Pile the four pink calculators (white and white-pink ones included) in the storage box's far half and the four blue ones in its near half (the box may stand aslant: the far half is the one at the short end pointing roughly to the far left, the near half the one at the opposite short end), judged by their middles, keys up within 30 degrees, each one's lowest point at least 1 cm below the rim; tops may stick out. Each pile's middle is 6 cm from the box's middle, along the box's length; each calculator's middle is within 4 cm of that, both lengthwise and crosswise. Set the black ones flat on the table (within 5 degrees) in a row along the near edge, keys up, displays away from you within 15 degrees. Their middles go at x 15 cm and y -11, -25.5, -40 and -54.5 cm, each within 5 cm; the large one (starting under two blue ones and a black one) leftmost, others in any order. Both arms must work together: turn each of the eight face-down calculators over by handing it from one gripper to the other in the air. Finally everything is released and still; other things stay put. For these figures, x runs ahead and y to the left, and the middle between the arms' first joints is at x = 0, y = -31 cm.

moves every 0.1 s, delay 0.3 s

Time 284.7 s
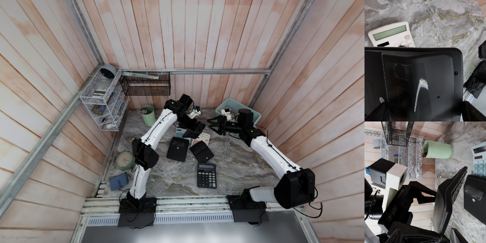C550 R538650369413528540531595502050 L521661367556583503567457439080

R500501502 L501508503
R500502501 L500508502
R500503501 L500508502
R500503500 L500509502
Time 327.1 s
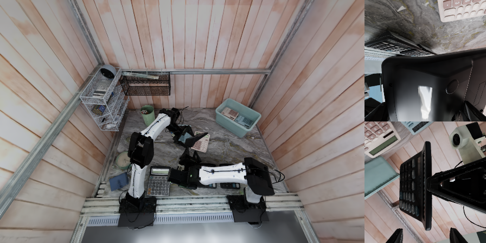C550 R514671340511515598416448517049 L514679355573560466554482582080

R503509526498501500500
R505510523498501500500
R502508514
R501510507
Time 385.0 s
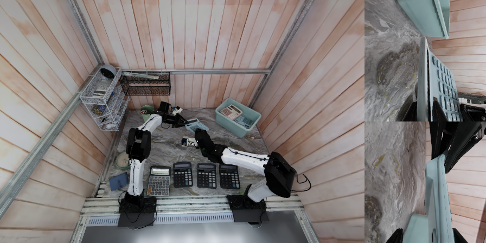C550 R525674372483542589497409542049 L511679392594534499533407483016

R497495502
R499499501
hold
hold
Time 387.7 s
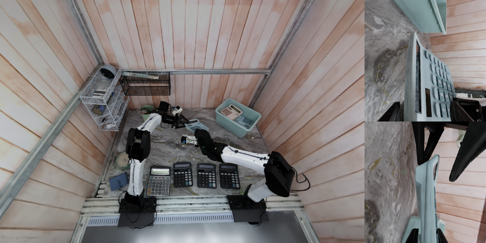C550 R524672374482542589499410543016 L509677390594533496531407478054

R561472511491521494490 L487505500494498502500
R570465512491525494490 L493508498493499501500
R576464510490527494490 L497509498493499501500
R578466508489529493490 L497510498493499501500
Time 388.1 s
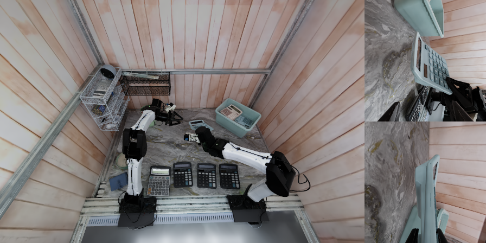C550 R533672376494550587498413550016 L499672393595532500532408476054

R578474508487530493490 L497511499493499502500
R577484509485532492490 L497511499493499502500
R575493513485533494490 L497510500494499502500
R573496516487534495490 L497507500496499501500
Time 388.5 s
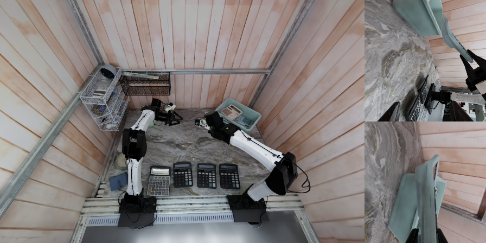C550 R554656385520554582513416553016 L499672392595532499531408476054

R570501522492534497490 L497503500
R568505527495533498490 L498501501
R563512528499530499490
R559515530501528499490
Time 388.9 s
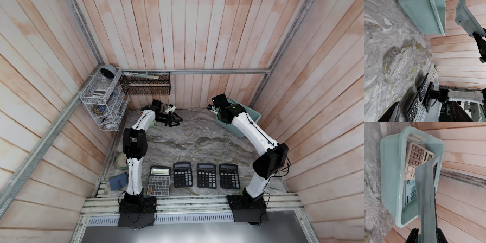C550 R577650396547560565532420552016 L499674392594533498532407481054

R547515521501521499490
R536511516502515499490
R522507503499509498490
R513501499498505498490
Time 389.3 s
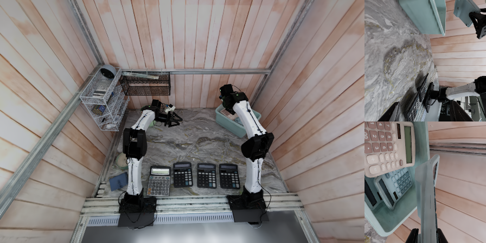C550 R597653410564560548548420536016 L498674392594533498532407481054

R505500496498502497490
R504502494496501497490
R503504493495501497490
R504500493497501497490
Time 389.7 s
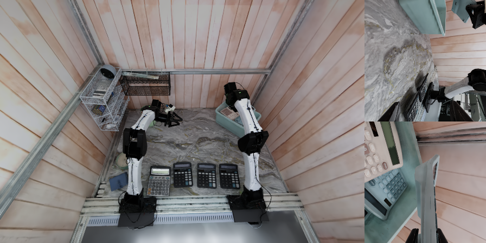C550 R604655414568559544553420527016 L498674392594533498532407482054

R503500494497500497490
R503501494497500497490
R503498495
R502491496
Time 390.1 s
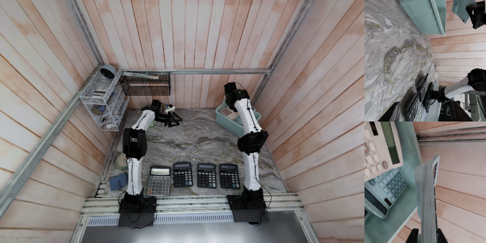C550 R604656414568560542553420528016 L498675392594533498532407482054

R502489497
R501489497
R501492498
R500497499
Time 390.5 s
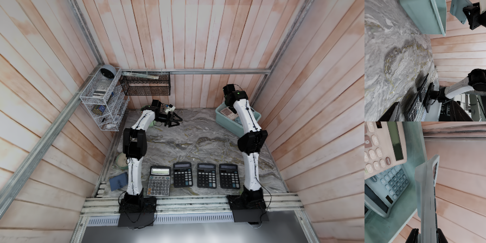C550 R605658413569560540551420531016 L498675392594533498532407482054

hold
R499504501
R499503501
R500502501
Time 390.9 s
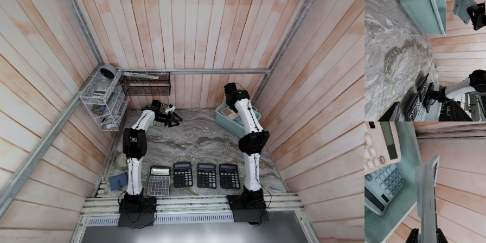C550 R605655413570558542551419529016 L498675392594533498532407482054

hold
R499502501
R499502501
R499502501
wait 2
R499509504500501503490
R498517507501502504490
R499527511501503505490
R499538514501503506490
R502547514500502505490
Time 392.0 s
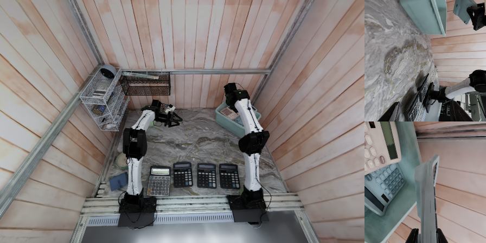C550 R605654413570558542551419528016 L498675392594533498532407482054

R505550513501501505490
R509546506502500504490
R510531502505500504490
R510516498506500503490
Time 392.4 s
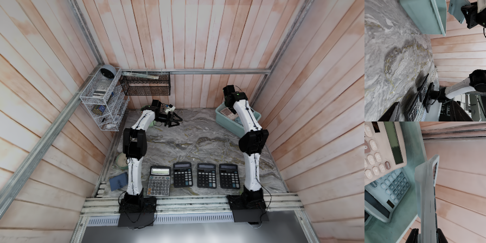C550 R606664415570560539553420529016 L498675392594533498532407482054

R510510497506500503490
R507508496504499503524
R504507495501499502524
R501504495500499502520
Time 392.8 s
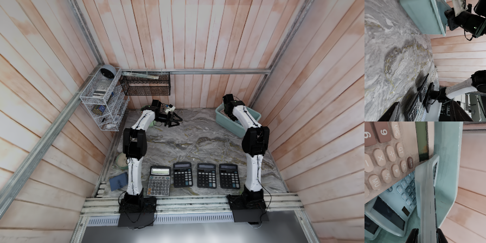C550 R610679413570562536554422531016 L498675392594533498532407482054

R499503494
R496499488498500502500
R493494484496501502500
R487483478495501502500
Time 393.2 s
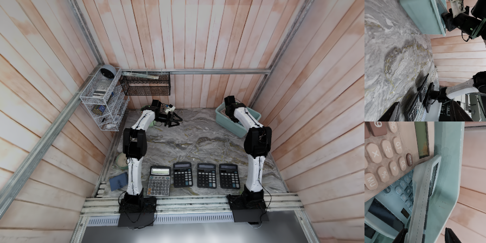C550 R611681412570561537554421529038 L498675392594533498532407482054

R483472474494502502500
R477458470497502502500
R475449465500503501500
R472453457500503501500
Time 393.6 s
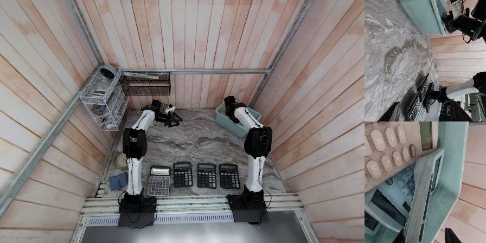C550 R611680409570563534554422531038 L498675392594533498532407482054

R469459452500503501500
R469471457499501501500
R472480464498499501500
R483490475
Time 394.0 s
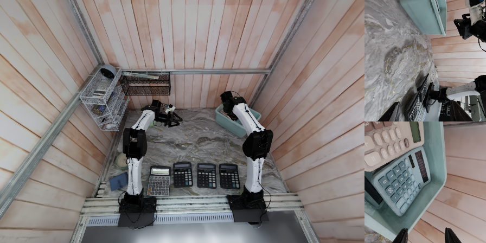C550 R601664403570562536555422528038 L498675392594533498532407482054

R492495483
R498498489
R500499491
R499501492
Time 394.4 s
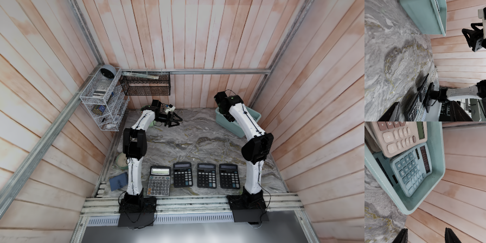C550 R592657395568562538555422529038 L498675392594533498532407482054

R499502493
R499502494
R498502494
R498502495
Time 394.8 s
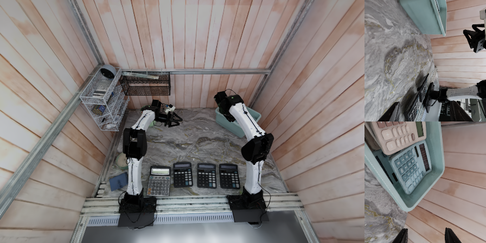C550 R592656394569562537556422528038 L498675392594533498532407482054

R499501497
R500501498
hold
hold
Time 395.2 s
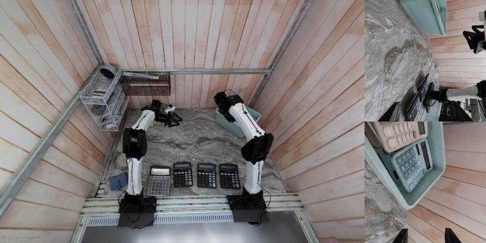C550 R592657393569563536556422529038 L498675392594533498532407482054

hold
hold
hold
hold
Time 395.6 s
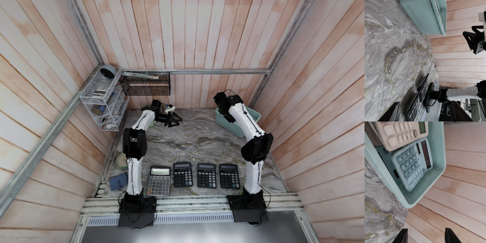C550 R592657392569563536556422529038 L498675392594533498532407482054

hold
hold
hold
hold
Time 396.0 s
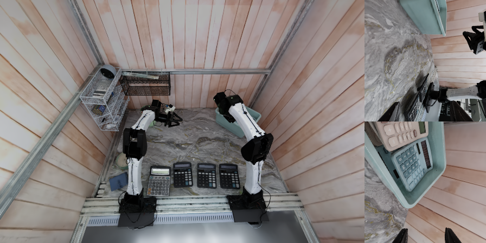C550 R592657392569563536556422529038 L498675392594533498532407482054

hold
hold
hold
hold
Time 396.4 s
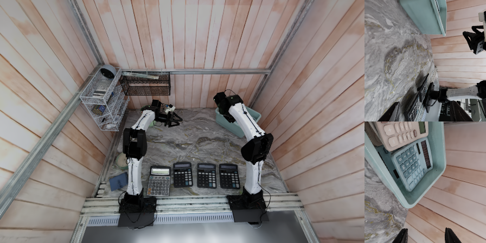C550 R592657392569563536556422529038 L498675392594533498532407482054

done
